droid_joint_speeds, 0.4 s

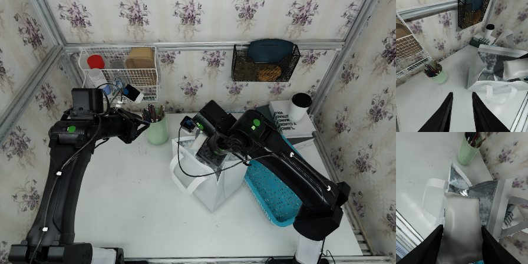R joints 52 107 131 -86 16 -10, 275 -6 323, 51 21 -84, 77 -56 32, 59. L joints -2 79 96 -57 33 24, 342 201 369, 63 -56 -54, -66 -75 1, 30. Camera -145 35 886, 65 -1 -76, -1 -100 0

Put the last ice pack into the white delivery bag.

[-0.19, 0.06, 0.00, 0.04, -0.12, -0.16, 0.40, 0.00, 0.00, 0.00, 0.00, 0.00, 0.00, 0.66]
